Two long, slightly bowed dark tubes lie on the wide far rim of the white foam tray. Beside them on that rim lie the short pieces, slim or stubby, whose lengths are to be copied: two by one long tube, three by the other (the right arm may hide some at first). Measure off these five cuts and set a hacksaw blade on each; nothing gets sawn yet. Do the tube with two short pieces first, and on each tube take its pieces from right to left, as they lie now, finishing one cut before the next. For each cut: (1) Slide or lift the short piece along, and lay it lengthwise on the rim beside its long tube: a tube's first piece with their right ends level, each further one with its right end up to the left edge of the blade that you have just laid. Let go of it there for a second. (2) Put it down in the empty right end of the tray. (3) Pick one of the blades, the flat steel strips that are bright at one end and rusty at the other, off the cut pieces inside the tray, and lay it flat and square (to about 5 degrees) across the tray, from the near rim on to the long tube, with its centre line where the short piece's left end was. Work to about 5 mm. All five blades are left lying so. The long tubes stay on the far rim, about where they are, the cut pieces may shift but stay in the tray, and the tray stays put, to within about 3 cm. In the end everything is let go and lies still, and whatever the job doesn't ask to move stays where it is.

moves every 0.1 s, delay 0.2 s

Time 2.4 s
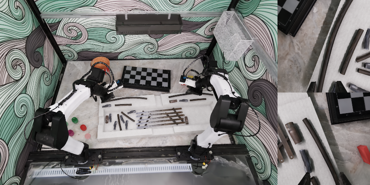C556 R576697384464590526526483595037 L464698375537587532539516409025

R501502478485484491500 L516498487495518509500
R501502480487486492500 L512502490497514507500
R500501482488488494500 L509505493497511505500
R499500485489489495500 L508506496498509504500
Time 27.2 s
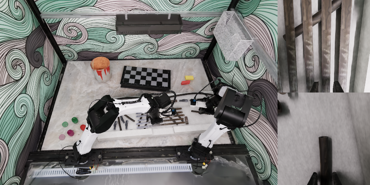C556 R600727361475597504518500598018 L531723345527596504511501401018

L498514499498500504500
L497514499498500504500
L498510499
L500505500
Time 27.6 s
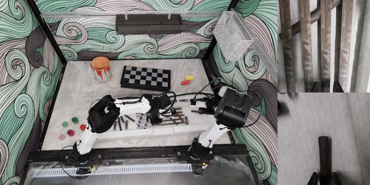C556 R600727362475597504518500598018 L531725345525597503511500401018

L501502500
L501502500
L501502500
L501502500
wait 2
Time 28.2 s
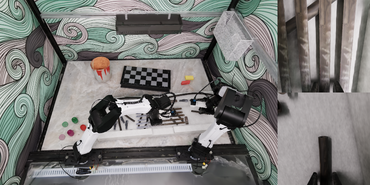C556 R600727362475597504518500598018 L530727344524597502511500401018

L502498501
L502498501
hold
hold
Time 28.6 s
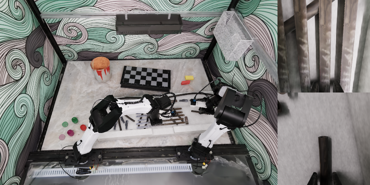C556 R600727362475597504518500598018 L530727344523597502511499401018

hold
hold
L500500500500500500489
L500500500500500500489
L500500500500500500495
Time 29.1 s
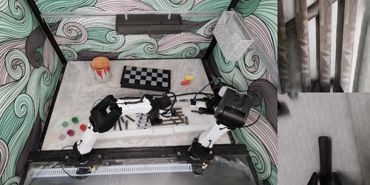C556 R600727362475597504518500598018 L530727344523597502511499401015

hold
hold
hold
L501493500
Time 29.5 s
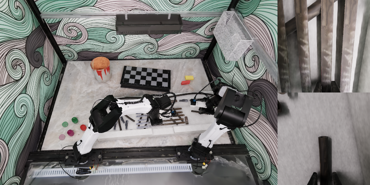C556 R600727362475597504518500598018 L530727344523597502511499401011

L502486501501500499490
L501484500
L499485499
L497487499
L499487500
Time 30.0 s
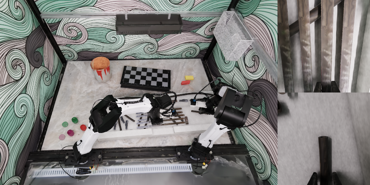C556 R600727362475597504518500598018 L531725345523597502511499401011

L501486501
L501486501
L502486501
L502486502
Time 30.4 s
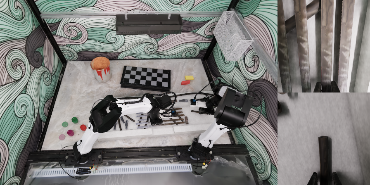C556 R600727362475597504518500598018 L530726344522598501511499401011

L502486502
L502488501
L502492501
L500497500
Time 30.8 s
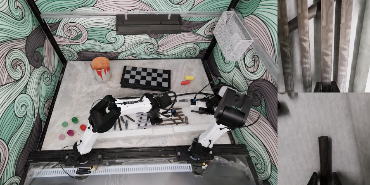C556 R600727362475597504518500598018 L530724344523597502511499401011

hold
L500502500
L500502500
L500502500
L500502500
L500502500
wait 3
R497489494498500501500 L495496499499500503490
R493478488495500503500 L490490497498500505490
R494458489495500503500 L491473499498499505490
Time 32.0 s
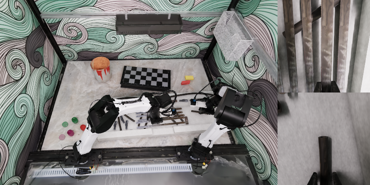C556 R600727361475597504518500598018 L530722344524597503511500401011

R495441491 L493460500499499504490
R499441499502500499500 L494458504501494500490
R501450502504500498500 L491464506502489498490
R497472498501500499518 L483479505502482499490
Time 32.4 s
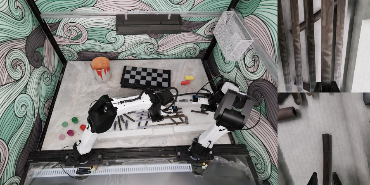C556 R600716362474597502518503598018 L531714345522597502511500401011

R495486496500499500518 L480490507502477499490
R491492497499498500510 L474500506501474500490
R489492502500497499500 L473504507500472500490
R487492506501496499500 L475503508501471499490
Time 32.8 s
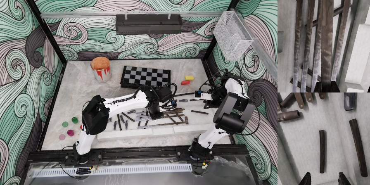C556 R600707362475597504518501598035 L527706345524597508526501403011

R487492508501496498500 L477500510501470498490
R488492507501497498500 L476499511502470497490
R488493507500497498500 L475500511502469498490
R489494507500497498500 L474501511502469498490
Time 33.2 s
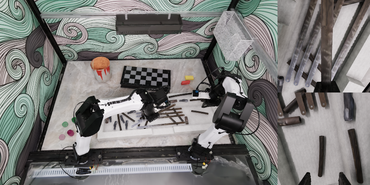C556 R597706364475597503513500599036 L519707345520597513550501413011

R489495507500497498500 L475501511502469498490
R489496507499497498500 L474502510502470499490
R489497507499497498500 L473502510502470499490
R489497507499497498500 L472502510502470499490
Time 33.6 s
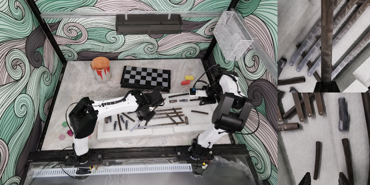C556 R593704367476597503509499600036 L512707346516597518572501431011

R490497507499497498500 L471503509502469499490
R490497507499497497500 L471503509502469499490
R490497507499497497500 L471503509502469500490
R490498506498497497500 L471503509502470500490
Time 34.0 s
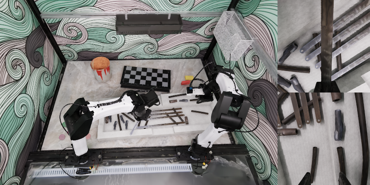C556 R589703370476597502504499600036 L505708347511597523588501453011

R491498506498497497500 L469503508502470501490
R492498507498497497500 L468504507501470501490
R491497506499497497500 L469504507501470500490
R491497507499497496500 L475510506502475500490
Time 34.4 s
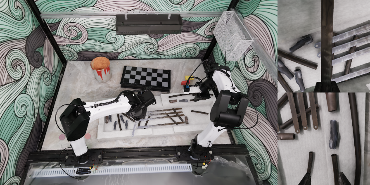C556 R585702373476597501500499600036 L500708349506596526598499479011

R491497506499497496500 L480515505502480500490
R495499504499498497500 L486514505502487501490
R497500502499499497500 L490514505502492501490
R498500501499499497500 L492513506502495501490
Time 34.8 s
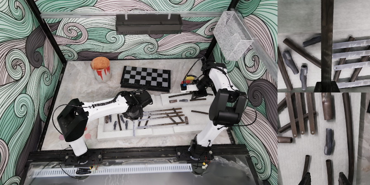C556 R581701375477597500495499600036 L494710349502596527600498501011

R498499502499498497500 L491515504501496502490
R497499503499498497500 L491516504501497503490
R498499503499499497500 L491515504501498503490
R498500502499499497500 L489516502500498504490
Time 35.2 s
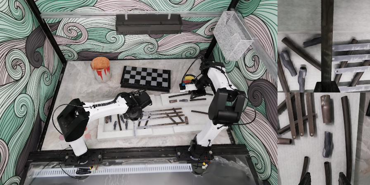C556 R580701376477597500494499600036 L494712350503596528600496505011

R498500502500499497500 L487517501499498505490
R500500502500499497500 L487515501499498506490
R501500501500500497500 L488513502500498505490
R502500501500500497500 L489512502500498505490
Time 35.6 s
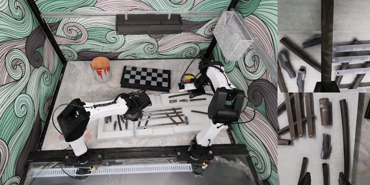C556 R578700377477597499492499600036 L494714350503596528600495506011

R502500500500500497500 L489512502500498505490
R501500500 L489512502500498505490
R501500500 L489512502500499505490
R501500501 L490511501499499505490
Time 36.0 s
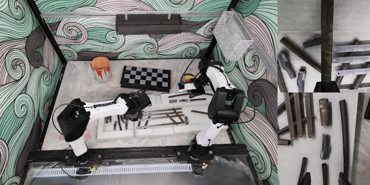C556 R578700377478597499492499600036 L494714350503596528600495506011

L494507501500499503490
L497503501
hold
hold
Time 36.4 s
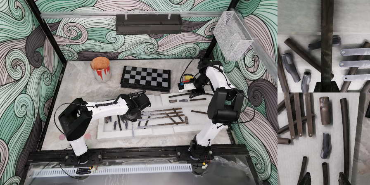C556 R579700377480598499492500600036 L491717350499596527600499508011

hold
hold
L500499500500500500526
L500499499499500500526
L500499499499500500520
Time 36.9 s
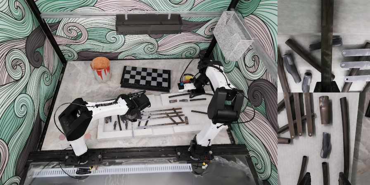C556 R579700377480598499492500600036 L491717350498596528600500508011

hold
hold
hold
hold
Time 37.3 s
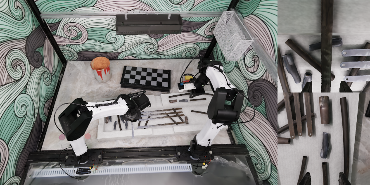C556 R579700377480598499492500600036 L491717350498596528600500508036

L498495498499500501500
L495490496498500502500
L497478497499501501500
L500466500
L500464505501507497492
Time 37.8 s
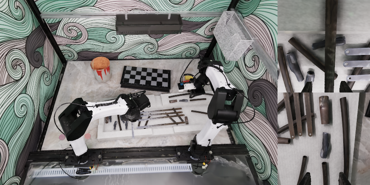C556 R579700377480598499492500600036 L490716349496596526600502508036

L498466508502513495492
L490477510502520496500
L487485510502526497500
L483494509501530499500
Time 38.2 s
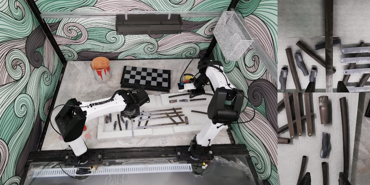C556 R579700377480598499492499600036 L489708352499596527600501503029

L483497508501533499500
L485497508502534499500
L487495509503535498500
L488495509503536497500
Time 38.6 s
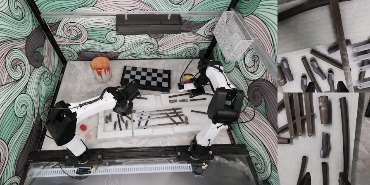C556 R579700377480598499492499600036 L480707355504597526598502480029

L488495510503536497500
L487495510503536497500
L488495509504536497500
L488495509504536497500
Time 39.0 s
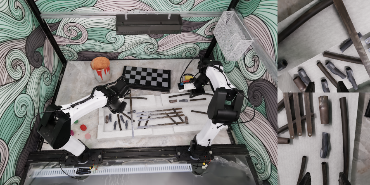C556 R579700377480598499492499600036 L472707358510597523589502454029

L488495508504537497500
L488495509504537497500
L487495508504537497500
L487495507503537497500
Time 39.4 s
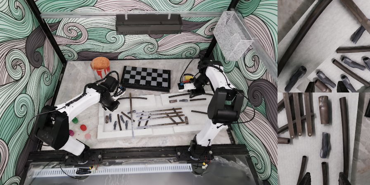C556 R579700377480598499492499600036 L464707362515597520572503431029

L488495507503536497500
L489495510504536498500
L491495512505534497500
L497495510504528497500
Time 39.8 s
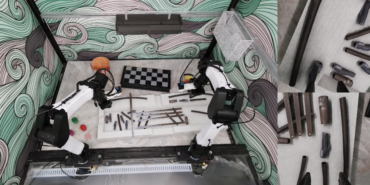C556 R579700377480598499492499600036 L456707364520597516549504413029

L501499509504522497500
L504502508504518496500
L504503507503515496500
L503503509504512496500
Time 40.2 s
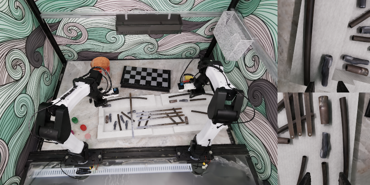C556 R579700377480598499492499600036 L451708367522597513528506404029

L506502508503509496500
L508502506503507496500
L508504503502505496500
L508506502501504496500
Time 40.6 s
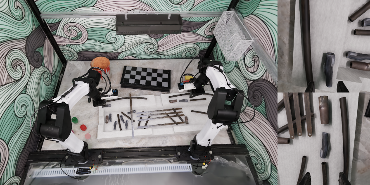C556 R579700377480598499492499600036 L450709368522597511520507402029

L507507500500503496500
L507506500500503496500
L507504500500502496500
L507503500500502495500
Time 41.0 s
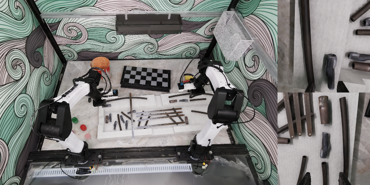C556 R579700377480598499492499600036 L450710369522597512518508402029

L507503500500502496500
L507503499500502496500
L507502499500502496500
L505501500500502497500
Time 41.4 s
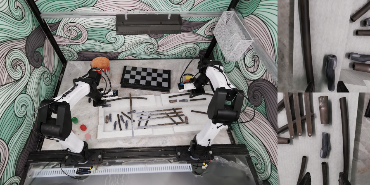C556 R579700377480598499492499600036 L450711369523597512518508402029

L504500500
hold
hold
hold
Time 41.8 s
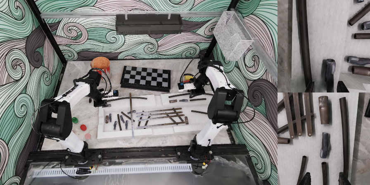C556 R579700377480598499492499600036 L451711369526596511516507402029

hold
L499504499498500501500
L499507499497500501500
L499510498496500501500
L499508498497500501500
L499507498497501501500
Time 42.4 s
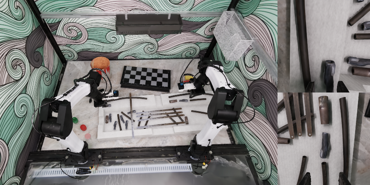C556 R579700377480598499492499600036 L452713368526596510516506401029

L499508498497501501500
L499509498496501501500
L500506498
L500502499
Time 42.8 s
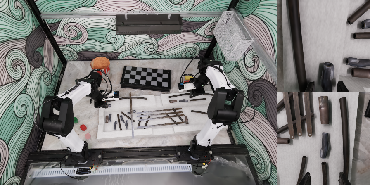C556 R579700377480598499492499600036 L451715368525597506515502401029

hold
hold
hold
L500499500500500500478
L500499500500500500478
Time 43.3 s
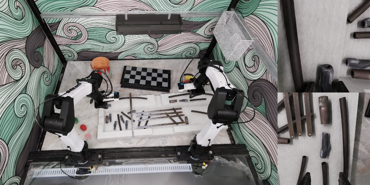C556 R579700377480598499492499600036 L451717368525597504515501401029

L500499500500500500490
L500499500500500500495
L500499500500500500495
L500499500500500500495
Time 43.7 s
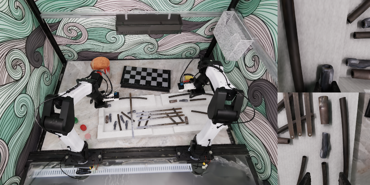C556 R579700377480598499492499600036 L451717368525597504515501401012

L501495500
L502490499
L516488501501501501490
L530486505502502500490
L542489506502503500490
L543494506501502501490
L532500504
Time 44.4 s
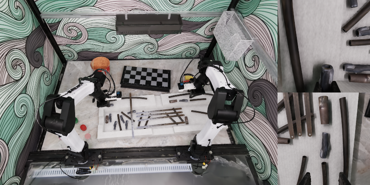C556 R579700377480598499492499600036 L457714368526596504511502401012

L528501505500498501490
L524500506
L523499507501498501490
L521499508
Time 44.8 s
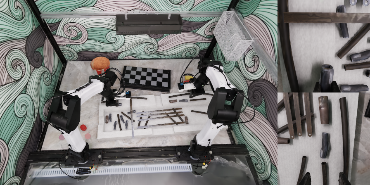C556 R579700377480598499492499600036 L469714368527596502507500400012

L514499508502498502490
L510501507502498502490
L509503506502498502490
L509504506502498502490
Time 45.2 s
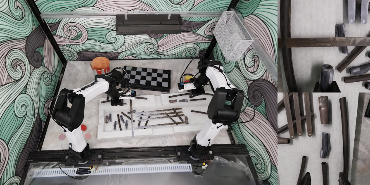C556 R579700377480598499492499600036 L476714369527596501506500400012

L509504507503498501490
L509503509503498501490
L507502509503498501490
L506503508503498501490
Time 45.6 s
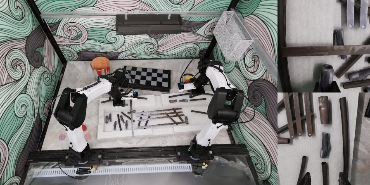C556 R579700377480598499492499600036 L478715368526596500505499400012

L506503506502498501490
L504502506503498501490
L503502506502498501490
L502501506503498501490
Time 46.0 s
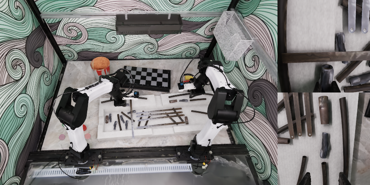C556 R579700377480598499492499600036 L480716369526596500505499400012

L501501506503498501490
L501501506502498501490
L501501505502498502490
L501501504
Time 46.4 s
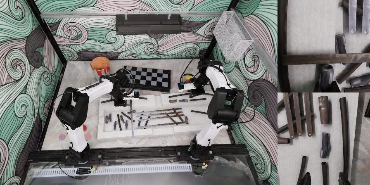C556 R579700377480598499492499600036 L480716369527596501506499400012

L501500504
L501498504
L500498503
hold
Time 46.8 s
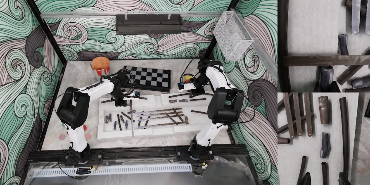C556 R579700377480598499492499600036 L481717369525597502507500400012

hold
hold
L500500500500501500517
L500500500500501500517
L500500500500500500514
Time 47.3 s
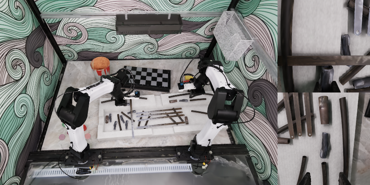C556 R579700377480598499492499600036 L481716370525597503507501400013

hold
hold
hold
hold
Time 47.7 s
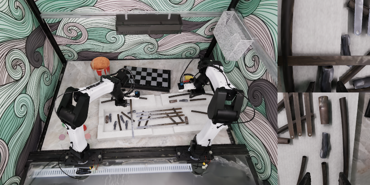C556 R579700377480598499492499600036 L481716370525597503507501400027

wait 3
R493500501500500500492 L498496496498500501500
R485501502501500501492 L495491493497500501500
R471502502502500501495 L495481493497500501500
R462502501 L495474493
R459503499501503502500 L496468494
R459500498502504502500 L491469491
